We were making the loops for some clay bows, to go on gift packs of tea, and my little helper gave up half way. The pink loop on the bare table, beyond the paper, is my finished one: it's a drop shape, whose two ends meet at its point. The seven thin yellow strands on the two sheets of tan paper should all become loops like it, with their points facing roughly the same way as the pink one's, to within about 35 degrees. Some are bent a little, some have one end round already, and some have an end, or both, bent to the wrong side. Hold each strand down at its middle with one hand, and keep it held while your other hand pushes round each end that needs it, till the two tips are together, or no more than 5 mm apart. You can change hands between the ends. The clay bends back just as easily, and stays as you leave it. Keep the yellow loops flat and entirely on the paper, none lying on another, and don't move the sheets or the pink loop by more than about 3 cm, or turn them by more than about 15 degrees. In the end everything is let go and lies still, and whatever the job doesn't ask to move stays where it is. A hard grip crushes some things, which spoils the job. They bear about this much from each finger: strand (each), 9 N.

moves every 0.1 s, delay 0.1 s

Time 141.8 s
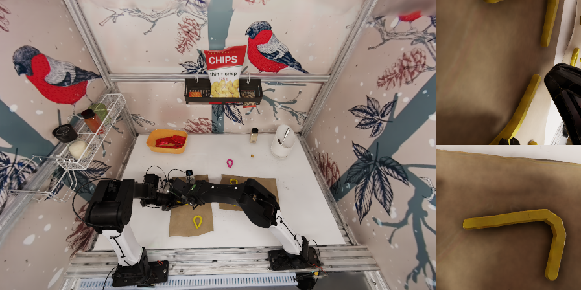C548 R474713358487581557597499524000 L466714341580559511558419508000

R500508500 L499503500
R501511500 L499503500
R502513499 L499503500
R502510499 L499503500
R502507499 L499503500
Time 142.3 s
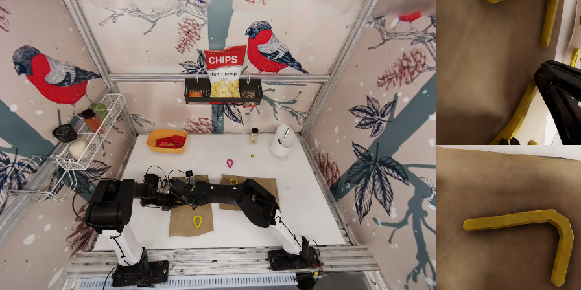C548 R473715358487581557597499524000 L466714341580559511558419508000

R501503500 L499503500
R502503500 L499503500
R502503499 L499503500
R502503499 L499503500
R502503499 L499503500
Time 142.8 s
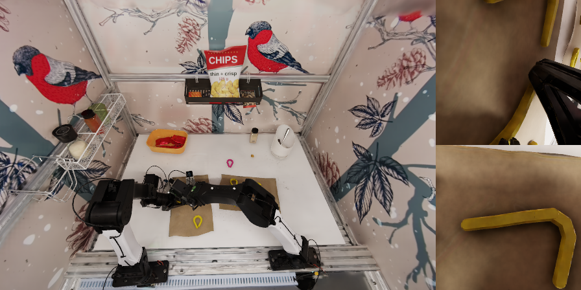C548 R473716358487581557597499524000 L466714341580559511558419508000

R501502499 L499503500
R501501500 L499503500
L499503500
R505501495 L499503500
R509501491 L499503500
R508499492 L499503500
R506496494 L499503500
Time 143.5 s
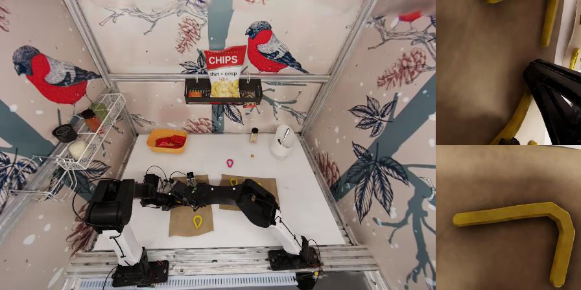C548 R474717357486581557597500524000 L466714341580559511558419508000

R506496496 L499503500
R507496495 L499503500
R507496495 L499503500
R507496495 L499503500
R507496496 L499503500
R506496496 L499503500
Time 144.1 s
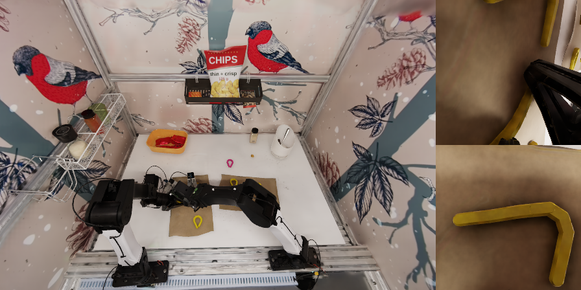C548 R475717357486581557597500524000 L466714341580559511558419508000

R507498492 L499503500
R508499488 L499503500
R507499484 L499503500
R504499481 L499503500
R499499481 L499503500
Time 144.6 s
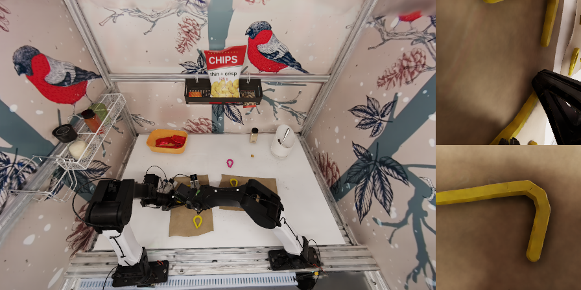C548 R479717353488582556597498523000 L466714341580559511558419508000

R497499480 L499503500
R494499481 L499503500
R493499480 L499503500
R492499481500500503514 L499503500
R492499481499499503507 L499503500
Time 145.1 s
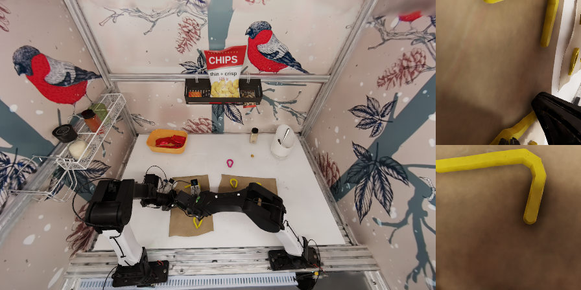C548 R481717347489581558597497523001 L466714341580559511558419508000

R491499483499499503510 L499503500
R489500483498499503500 L499503500
R490499486498499504517 L499503500
R489499486498498504512 L499503500
R489499487498498504518 L499503500
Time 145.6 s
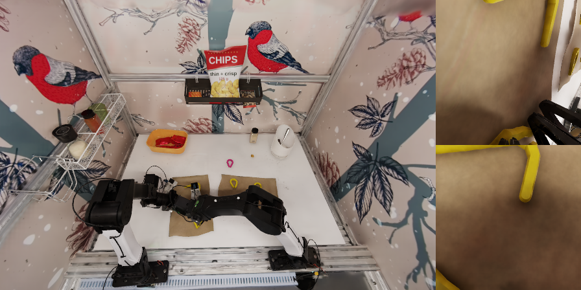C548 R482717344492581559598494521021 L466714341580559511558419508000

R488499487498497505513 L499503500
R489499486498497505507 L499503500
R489499484498497505500 L499503500
R490499484498497505500 L499503500
R490499486498498505500 L499503500
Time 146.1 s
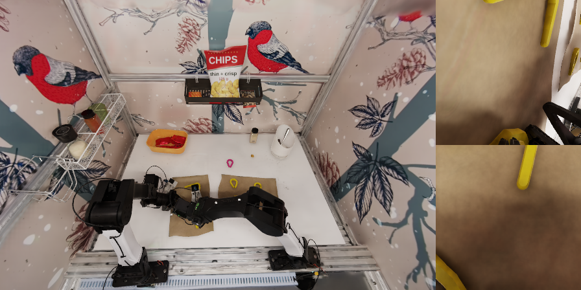C548 R483717341492581558598494521036 L466714341580559511558419508000

R490498490498498505500 L499503500
R489498493498498504500 L499503500
R489498494499498504538 L499503500
R489498494499498504538 L499503500
R485499494498497506520 L499503500
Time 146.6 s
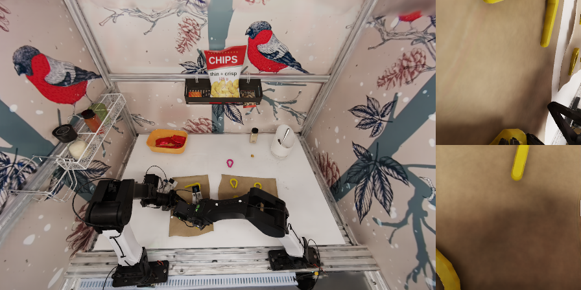C548 R484717339493581558598493521064 L466714341580559511558419508000

R485499495498497506500 L499503500
R488499497499498505500 L499503500
R494498501 L499503500
R498498504 L499503500
R501498505 L499503500
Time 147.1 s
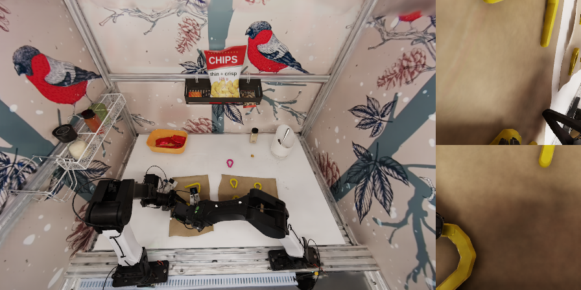C548 R480717336487582555597500524074 L466714341580559511558419508000

R502499505 L499503500
R502499505 L499503500
R503499504 L499503500
R503499504 L499503500
R502499504 L499503500
R502499503 L499503500
L499503500
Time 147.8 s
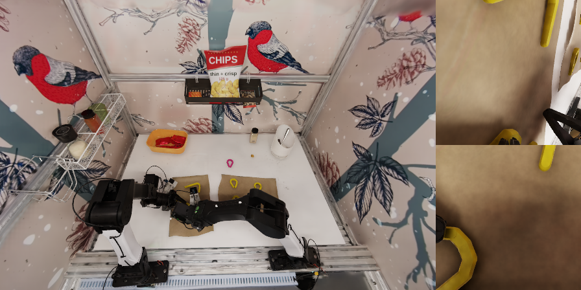C548 R480717337487582556597500524074 L466714341580559511558419508000

L499503500
L499503500
L499503500
R500499499500500499460 L500488500
R500497499500500499460 L501473500
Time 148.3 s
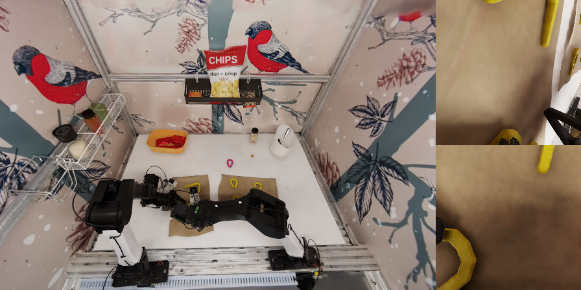C548 R480717337487581557597499524064 L466714341580559511558419508000

R500496500500500500460 L502464500
R499478501500500500465 L502454502
R498460500500500501475 L503448503
R496455501498499506500 L503457498503500500500
R495456501497499511500 L502466493505499503500
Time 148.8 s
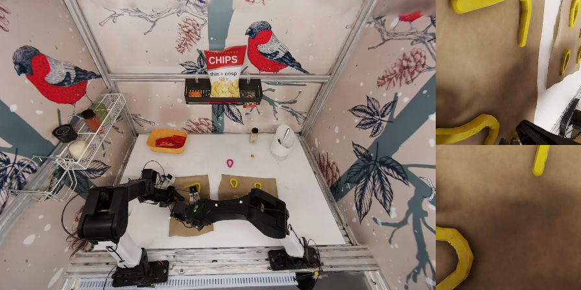C548 R480713337489582556597497524000 L465705342577563512563422508000

R495471500492497515500 L500479487507498509500
R494487501488496517500 L498489482508497513500
R493499500484494518500 L496495482509496516500
R487500499483493520500 L494496487511495517500
R481495498483491523500 L494496492512494518500
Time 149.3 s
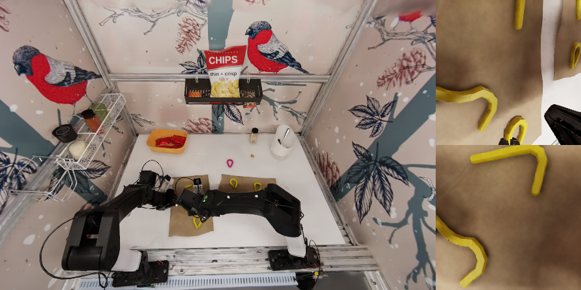C548 R480706339476584548596514523000 L463702336565574519575433503000

R477491497484491525500 L494495494513493518500
R476495497484491525500 L494495495513493519500
R476501497483491523500 L493495496513492519500
R476500497483490524500 L492495498513492518500
R476497497483490524500 L492495499513491518500
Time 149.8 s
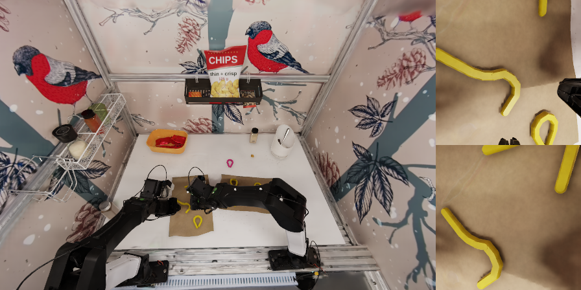C548 R477708341456584530589539522000 L460704330542585532590456499000

R476498497483490524500 L492494500513491518500
R476499496483490524500 L492493501514491518500
R477501496482490524500 L491493502514490518500
R478502496481490524500 L491493503514489519500
R476497498482490525500 L492494504514489519500
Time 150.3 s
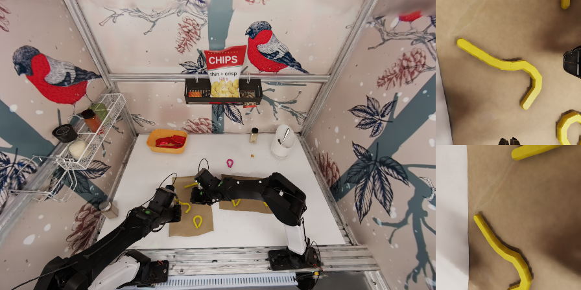C548 R471708343435575513576563518000 L458706327518588544598481498000

R475492500483490526500 L491495504513489520500
R476495499488492520500 L490497504509490514500
R478497498492493515500 L490496504506492507500
R481494497496494511500 L492493504505493502500
R486494498498495509500 L495493502503496500500
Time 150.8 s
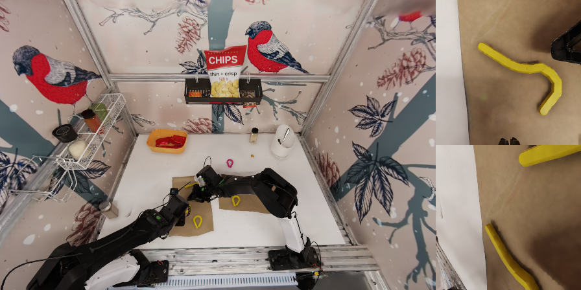C548 R466711345423563499563577510000 L456707327497585553600502502000

R490496497498496507500 L498494501502497499500
R492501496498497506500 L499494500502498498500
R493504495497497505500 L500494500502498498500
R495507494497497504500 L500494500502498498500
R497508493497497504500 L501495500
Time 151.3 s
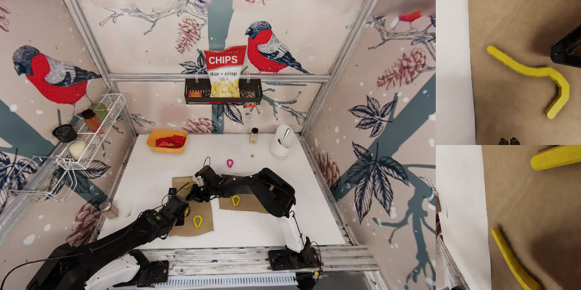C548 R464711345421561498560579510000 L455706328495584554600503505000

R497507493497497504500 L501496500
R497505493497497503500 L501497501
R497504493497497503500 L501498501
R497503493497497503500 L501498501
R497503494497497503500 L502498501
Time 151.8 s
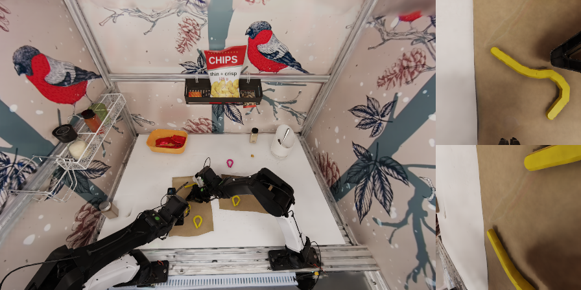C548 R464712345420561498560579511000 L455706328494584555600502507000

R497503494497497503500 L502498501
R498503494497497503500 L502499501
R499501495498498502500 L501499501
R499500497 L501499501
hold
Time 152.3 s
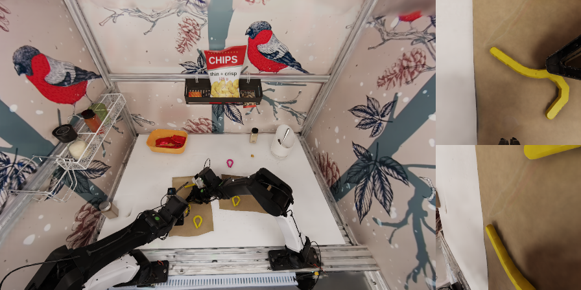C548 R463713344419559495558581510000 L455705328495584555600502507000

hold
hold
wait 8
R500502499 L502497511
R500504498 L503496521502501498500
R501506498 L502500534
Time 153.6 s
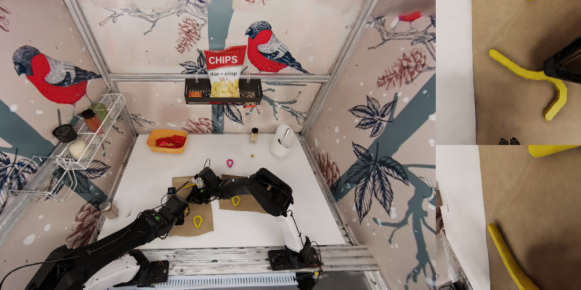C548 R463713343419558494557581510000 L455705329494583555600502507000

R500507498 L500505540
R500505499 L503506533500503499500
R499504500 L505505535501505498500
R499504500 L505504536502505498500
R499504500 L503504533501503498500
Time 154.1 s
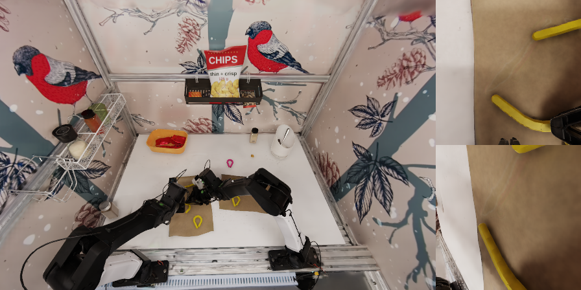C548 R464715343419558494558581510000 L453706342493583555600503509000

R499503499 L504504528501504498500
R500503499 L504503525501504498500
R500503499 L503504518501503498500
R500503499 L502510510499503499500
R500503499 L501514503499503499500
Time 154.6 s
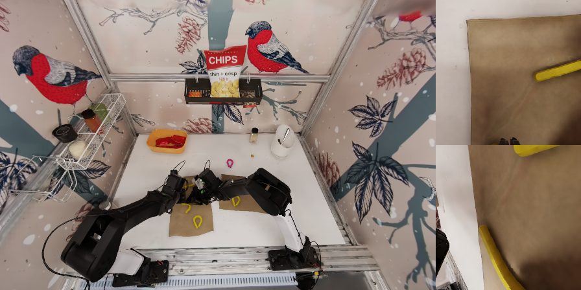C548 R463715343419558495557581510000 L453708352494582556600502508000

R500503499 L500516501498502499500
R501503498 L499515499
R501503498 L499514496497502499500
R501503499 L498512495497502499500
R501503499 L498512494497501499500
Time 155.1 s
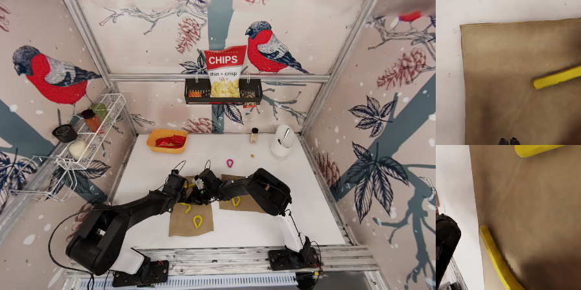C548 R463715343418557495557582510000 L454709354494582557600502507000

R501503498 L498512494497501500500
R501502498 L499512493497501500500
R501502498 L498512493496501500500
R501502498 L499513494497501500500
R501502498 L500512497
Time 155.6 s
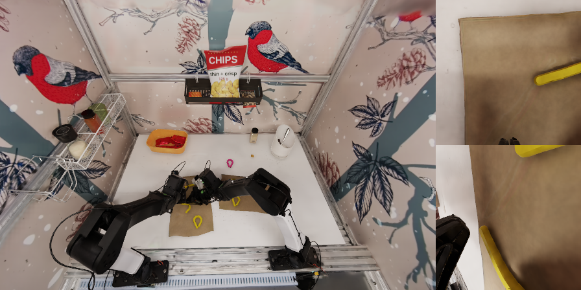C548 R463715343418557495557582510000 L453711353495583556600502507000

R501502498 L500510499
R501502498 L500508500
R501502498 L501507501
R501502498 L500505501
R501502498 L500503501
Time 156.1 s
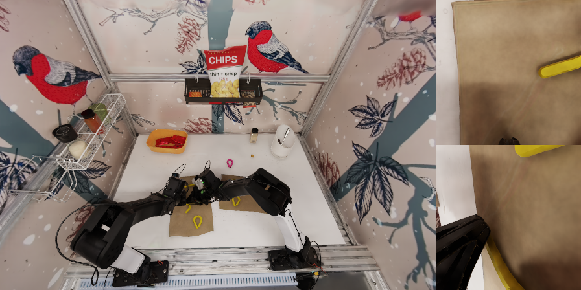C548 R463715343418557495557582510000 L453715352495584555600502506000

R501502498
R501502498
R501502498
R501502498
R501502498
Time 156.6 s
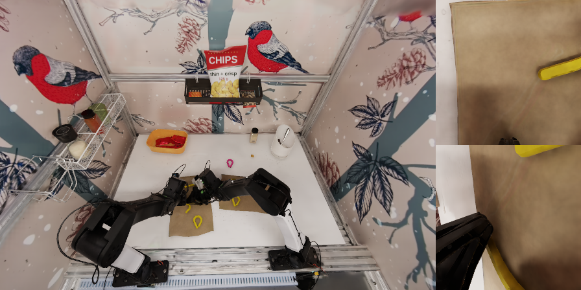C548 R463715343418557495557582510000 L453715353495583555600502506000

R501502499
R501502499
R501502499
R501502499
R501502499
R501502499
R501502499
R501502499 L497500495
L494500490
L494499491
L497496495
L499496498
L499496499
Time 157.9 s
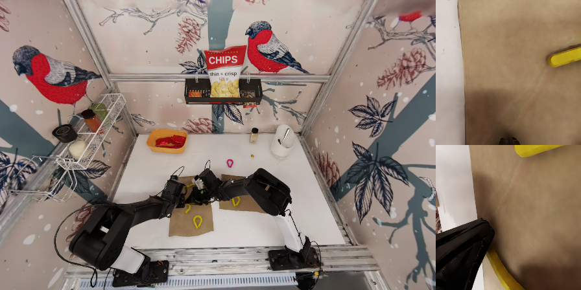C548 R463715343418557495557582510000 L452717350495584555600502506000

L499496499
L499496499
L500496499
L500497499
L498500493
L496503487
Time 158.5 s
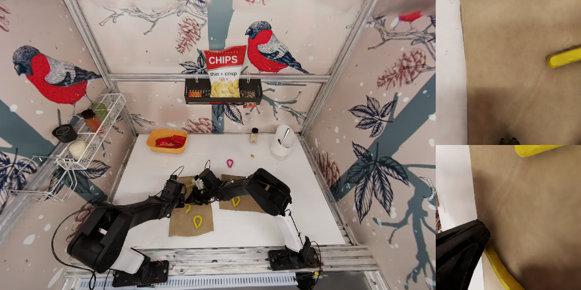C548 R463715343418557495557582510000 L451716350495583555600502506000

L495503483
L497501482
L501500483
L502500483
L505501483
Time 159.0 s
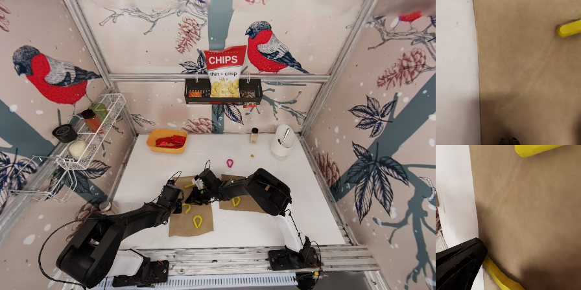C548 R463715343418557495557582510000 L450716343496583555600501505000

L505501484
L506501485
L507501486499497500500
L506502487499497500500
L505502488499496501500
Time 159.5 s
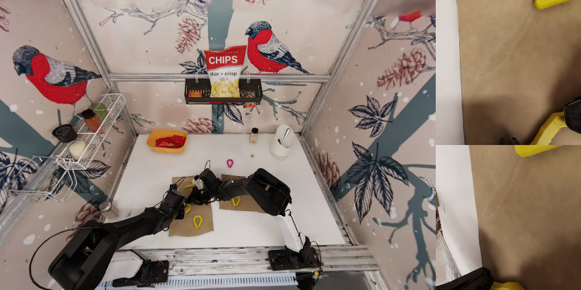C548 R463715343418557495557582510000 L454716338498583555600501503000

L504502490500496501514
L502501492500496501508
L499500494500496501510
L497499495500497501500
L496499494500497501500
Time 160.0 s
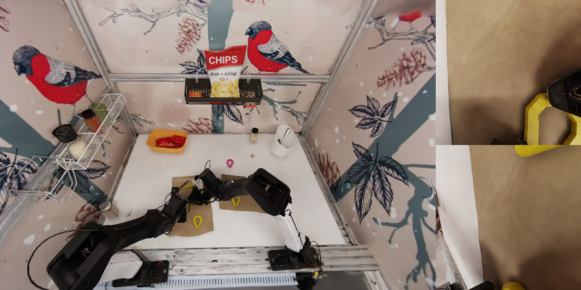C548 R463715343418557495557582510000 L456716334498584554600500504011

L496500492
L496500490
L496501492
L496501495501498502500
L496501498501497502500
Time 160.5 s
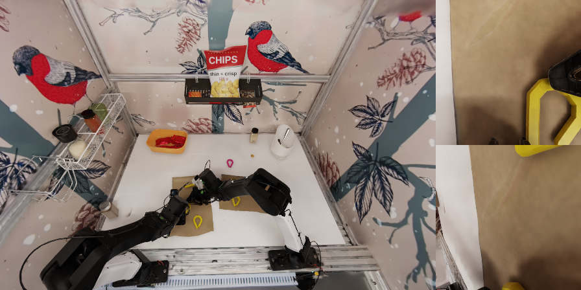C548 R463715343418557495557582510000 L456716331498584554600500504013

L496500499501498502539
L497499501501498502539
L498499501501498502519
hold
hold
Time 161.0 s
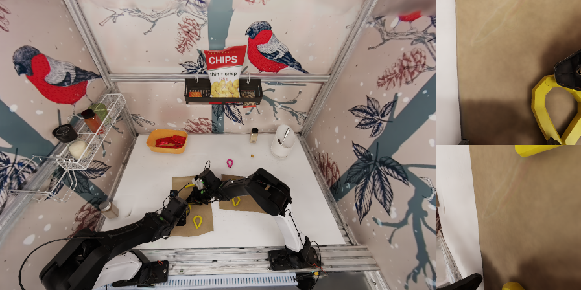C548 R463715343418557495557582510000 L455716331496584554600501505051

hold
hold
hold
hold
hold
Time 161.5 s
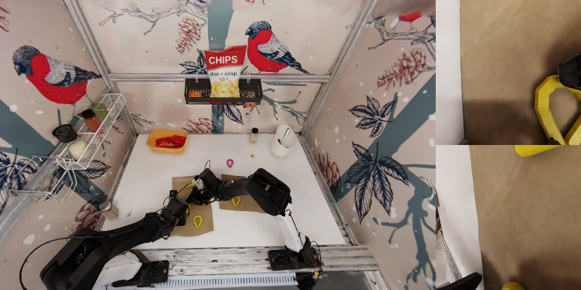C548 R463715343418557495557582510000 L454716331495584554600502506051

L501499502
L501498502
L501498501
L501499501
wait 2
R499486499 L500498500500500499460
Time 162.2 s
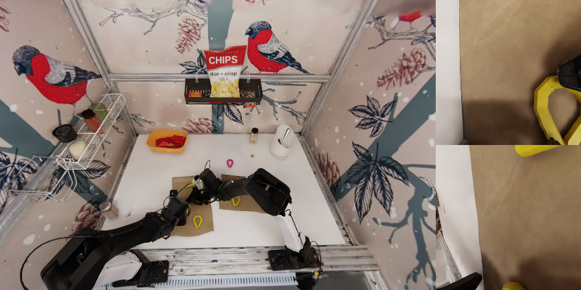C548 R463715343418557495557582510000 L455716331495584554600502506051

R498471499 L501496500500500499460
R497464499 L501496500500500499469
R497453501 L501478500501500499488
R495441508502501505500 L500461500
R491441514505501508500 L500451500
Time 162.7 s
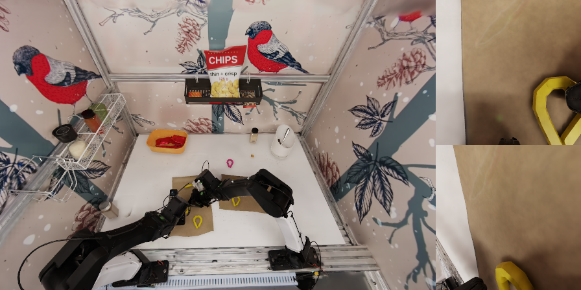C548 R466715339424564491564576506000 L455713331495583555600502506000

R487442517507501511500 L497454496
R486449518508501512500 L493479490495500504500
R487454518508501512500 L491497487494500505500
R486454518508501513500 L492506489494500504500
R485453519509501514500 L495505493496500502500
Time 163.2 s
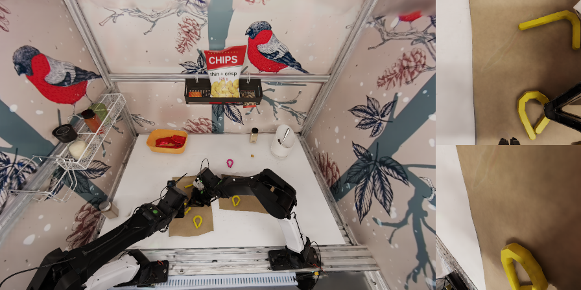C548 R467712338426567489567574504000 L456698333496582557600500506000

R486454527509500514500 L500501502498499501500
R490462532508498512500 L506498509499497500500
R501481539506496508500 L512497521500494500500
R512500540503494503500 L516497529501491499500
R514514527500494500500 L513498525501492499500
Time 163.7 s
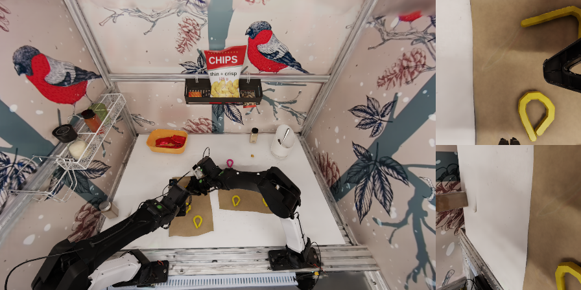C548 R462696349418556495556582512000 L457699335493585553600503509000

R516527523498492497500 L514497527503491498500
R517532523497490496500 L515496530503490498500
R512526518498491497500 L513497526503492498500
R515524522498491498500 L515497527503491498500
R518524522497491498500 L513498526503491498500
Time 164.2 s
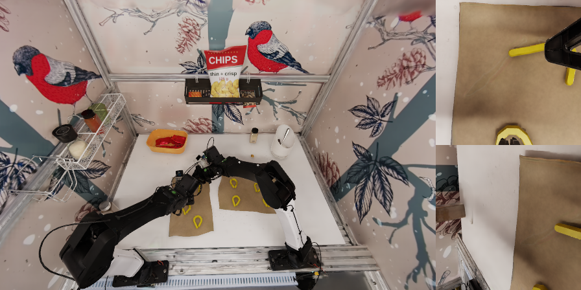C548 R467698363418557492555582516000 L463698345488585552598503519000

R514524519497492498500 L512499524502492499500
R515530513496493498500 L510503520502493499500
R512534505496493498500 L508506517502494499500
R509535504496494498500 L508507516502495499500
R506531502496495499500 L506505513503496499500
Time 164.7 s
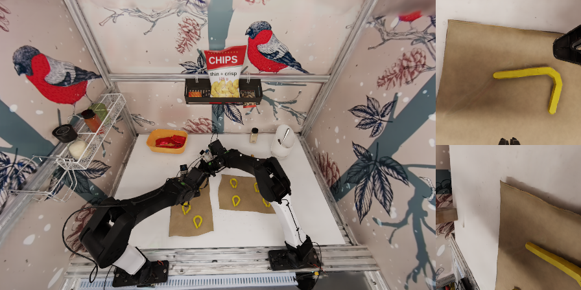C548 R472701372419558489555581519000 L468699353484584552596502527000

R505528498496496499500 L503506508503497499500
R504525496496496499500 L501507505502498499500
R505525497496497499500 L500510502
R505527497496498499500 L499513500
R505528497496498499500 L497515498499499501500
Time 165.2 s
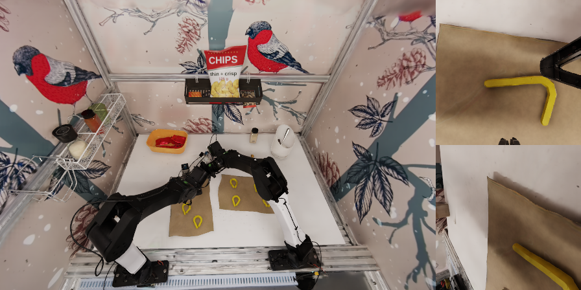C548 R472705372420558485555581521000 L469700355485583553596500529000

R505529496496498499500 L496517497
R505529496496499499500 L496516497
R505527496496499499500 L496513497
R505525496496499500500 L497510498
R505524497496499499500 L497508498
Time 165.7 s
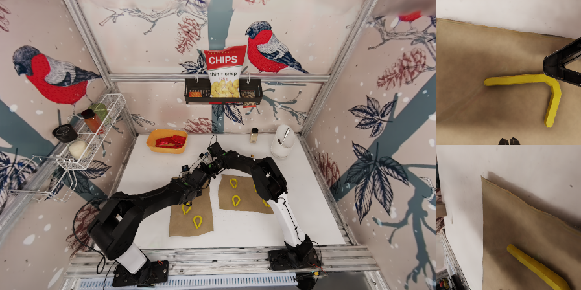C548 R472707372420559485555581521000 L469703355484584553596500529000

R505524496495499499500 L497508498
R505524496495499499500 L496509497
R505522496496499499500 L497507498
R504514497 L498504499
R501504499
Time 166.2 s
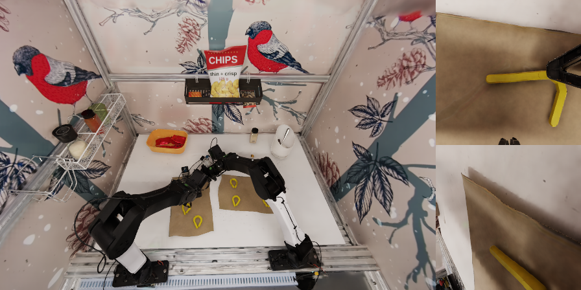C548 R474713370421559483557581517000 L468705354484584552596501529000

R499497501
R499497501
R499497501
R499497501
R499498501
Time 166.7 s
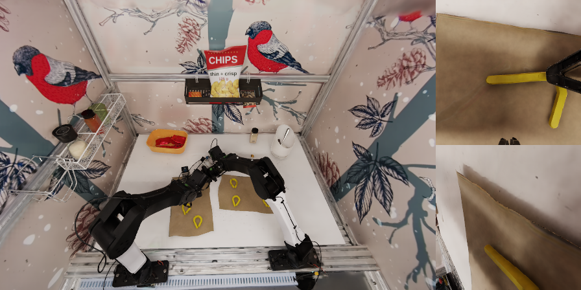C548 R474713370421558482556581518000 L468705355483584552596501529000

R499498501
R500498501
R499498501
R499498501
R500498501
R499498501
R499498501
R499498501
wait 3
R501501500 L499499507
R502503501 L498498515502500500500
R502505501 L494500524
R502507501 L491499534503500499500
